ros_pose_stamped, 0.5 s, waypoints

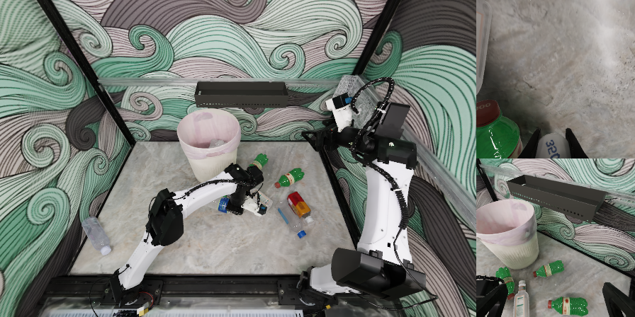R 392 -308 418, 77 53 -35, 57 -82 0, 94. L 280 -60 62, -2 2 -100, -94 33 2, 28. Camera -59 -63 801, 65 0 -76, 0 -100 0
right_pose: {position: {x: 0.3921, y: -0.3082, z: 0.4180}, orientation: {x: -0.784, y: -0.244, z: -0.545, w: 0.170}}
right_gripper: {position: 0.0944}
left_pose: {position: {x: 0.2801, y: -0.0604, z: 0.0620}, orientation: {x: 0.577, y: -0.816, z: -0.011, w: 0.002}}
left_gripper: {position: 0.0278}

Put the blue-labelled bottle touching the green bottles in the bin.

right_pose: {position: {x: 0.3923, y: -0.3081, z: 0.4178}, orientation: {x: -0.784, y: -0.244, z: -0.544, w: 0.171}}
left_pose: {position: {x: 0.2806, y: -0.0629, z: 0.0716}, orientation: {x: 0.577, y: -0.817, z: -0.002, w: 0.004}}
left_gripper: {position: 0.0167}
